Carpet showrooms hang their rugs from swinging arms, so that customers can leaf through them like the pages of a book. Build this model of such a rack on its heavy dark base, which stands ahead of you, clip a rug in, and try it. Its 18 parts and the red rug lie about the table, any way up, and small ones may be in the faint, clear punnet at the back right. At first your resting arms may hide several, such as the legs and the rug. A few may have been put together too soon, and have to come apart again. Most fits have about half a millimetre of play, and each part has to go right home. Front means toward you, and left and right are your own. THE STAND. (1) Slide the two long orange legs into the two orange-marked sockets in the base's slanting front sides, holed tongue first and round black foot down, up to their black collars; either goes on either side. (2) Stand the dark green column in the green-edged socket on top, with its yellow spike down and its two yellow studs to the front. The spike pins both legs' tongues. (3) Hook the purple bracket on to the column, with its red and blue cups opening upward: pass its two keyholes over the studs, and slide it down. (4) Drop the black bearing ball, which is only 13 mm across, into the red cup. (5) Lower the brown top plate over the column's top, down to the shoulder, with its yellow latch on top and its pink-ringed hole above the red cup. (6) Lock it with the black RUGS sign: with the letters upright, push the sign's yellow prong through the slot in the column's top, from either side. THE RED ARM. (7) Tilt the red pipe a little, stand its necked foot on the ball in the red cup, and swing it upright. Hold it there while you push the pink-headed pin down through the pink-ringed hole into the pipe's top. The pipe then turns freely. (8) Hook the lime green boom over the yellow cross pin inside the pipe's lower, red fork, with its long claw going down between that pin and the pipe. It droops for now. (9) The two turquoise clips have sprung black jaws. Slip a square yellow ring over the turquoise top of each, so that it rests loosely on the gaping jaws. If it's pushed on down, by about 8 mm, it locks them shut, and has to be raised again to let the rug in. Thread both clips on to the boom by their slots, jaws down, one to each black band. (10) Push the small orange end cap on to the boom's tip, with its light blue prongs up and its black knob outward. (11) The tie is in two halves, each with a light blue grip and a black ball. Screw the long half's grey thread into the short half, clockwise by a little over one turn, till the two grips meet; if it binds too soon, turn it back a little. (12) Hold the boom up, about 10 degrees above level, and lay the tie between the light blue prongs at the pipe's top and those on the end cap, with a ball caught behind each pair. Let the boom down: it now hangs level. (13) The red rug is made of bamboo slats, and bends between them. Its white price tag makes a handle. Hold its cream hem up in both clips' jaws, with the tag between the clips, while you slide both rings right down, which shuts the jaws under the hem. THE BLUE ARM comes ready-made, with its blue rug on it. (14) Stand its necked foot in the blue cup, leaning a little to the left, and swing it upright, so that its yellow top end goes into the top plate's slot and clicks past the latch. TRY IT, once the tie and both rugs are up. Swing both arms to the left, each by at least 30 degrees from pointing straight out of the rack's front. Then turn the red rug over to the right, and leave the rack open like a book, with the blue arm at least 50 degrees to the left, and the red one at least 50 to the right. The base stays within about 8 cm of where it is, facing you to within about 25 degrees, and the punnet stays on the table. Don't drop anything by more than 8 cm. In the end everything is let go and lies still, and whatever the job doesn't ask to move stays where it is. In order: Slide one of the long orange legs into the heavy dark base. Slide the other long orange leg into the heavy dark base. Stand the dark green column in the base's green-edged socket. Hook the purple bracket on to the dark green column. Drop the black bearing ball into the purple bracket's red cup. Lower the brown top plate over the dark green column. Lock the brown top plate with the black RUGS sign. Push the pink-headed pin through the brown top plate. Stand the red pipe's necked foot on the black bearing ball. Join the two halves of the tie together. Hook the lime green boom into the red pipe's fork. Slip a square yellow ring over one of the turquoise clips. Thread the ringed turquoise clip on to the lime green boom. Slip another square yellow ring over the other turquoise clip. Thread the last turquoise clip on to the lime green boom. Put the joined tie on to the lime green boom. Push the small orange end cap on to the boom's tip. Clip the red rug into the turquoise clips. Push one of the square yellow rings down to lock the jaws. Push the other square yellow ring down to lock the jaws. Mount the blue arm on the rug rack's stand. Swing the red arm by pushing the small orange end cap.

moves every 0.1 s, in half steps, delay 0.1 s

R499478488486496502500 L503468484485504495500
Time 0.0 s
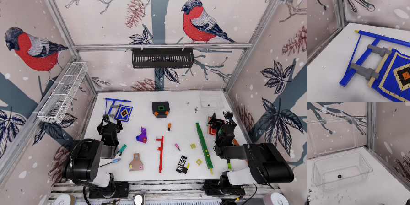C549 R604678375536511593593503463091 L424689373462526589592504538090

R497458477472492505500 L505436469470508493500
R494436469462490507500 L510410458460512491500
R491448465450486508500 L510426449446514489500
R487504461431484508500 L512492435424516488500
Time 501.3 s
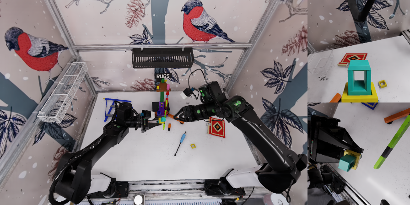C549 R524635342427566519565558548041 L507650347598514511507527404020

R494478504553458509500 L495466511512494492490
R494480504553458509500 L496476509510494493490
R495478502553458509500 L496478509509494495490
R493478501553458509500 L496484509506494496490
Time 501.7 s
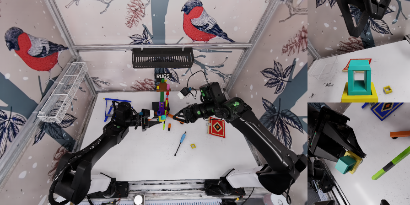C549 R523635344422561518553547571041 L507646347599509512508530405020

R494478499553458509500 L497492507503496499490
R494480499553456509505 L497498507
R496484500551456508505 L499502506
R495486502551456508500 L500502504
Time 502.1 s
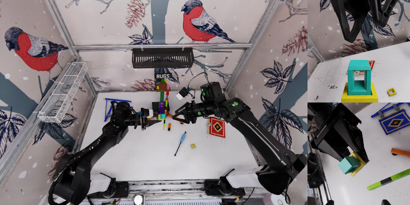C549 R521633345417554515536530588045 L506645348599508513510532406020

R492494503550458507500
R490498502548458506500
R491498500548458506500
R493496501548458506500
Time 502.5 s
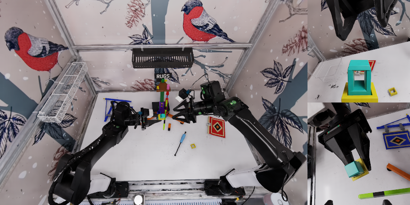C549 R520632346414549510517510598046 L506645348599508514511532406020

R495494502548458506500
R495490502548458506500
R496484500548456506500
R498484495534468507500
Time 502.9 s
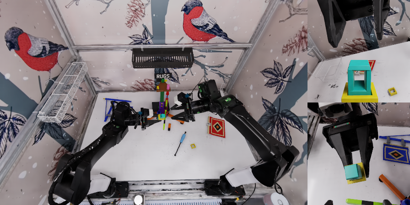C549 R518633347412547504498488599046 L506645348599508514511532406020

R503486488520478505500
R507490485509488504500
R508492488504494502500
R509492491
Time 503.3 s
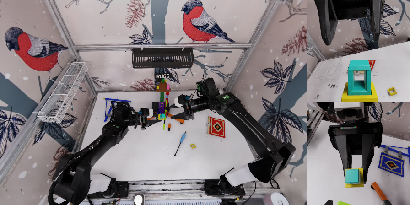C549 R517633347411545500488476596046 L506645348599508514511532406020

R509492491
R508492493
R505492494
R502492495
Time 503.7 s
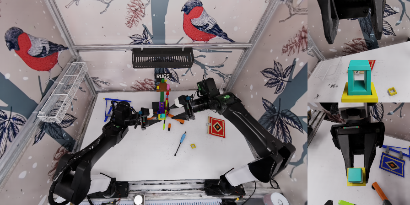C549 R517633347411545499487476596046 L506645348599508514511531406020

R502492496
R502494496
R501494498
R501496498
